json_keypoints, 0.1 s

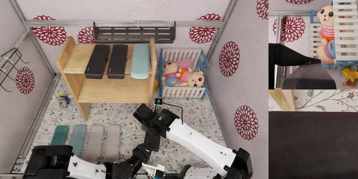R 227 -161 194, 51 -12 -85, -21 -98 1, 69. L 128 -136 192, 74 -67 -1, 0 1 -100, 26. Camera -127 -64 883, 64 0 -77, 0 -100 0
{"right": {"points": [165.3, -147.2, 296.2, 236.2, -117.9, 193.8, 217.4, -204.5, 194.4]}, "left": {"points": [38.7, -55.4, 193.1, 127.8, -135.5, 169.1, 127.7, -136.1, 215.4]}}

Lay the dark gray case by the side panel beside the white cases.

{"right": {"points": [165.4, -147.1, 296.2, 231.8, -138.0, 193.9, 221.8, -184.4, 194.2]}, "left": {"points": [38.7, -55.4, 193.2, 127.8, -135.2, 149.3, 127.7, -136.3, 235.3]}}
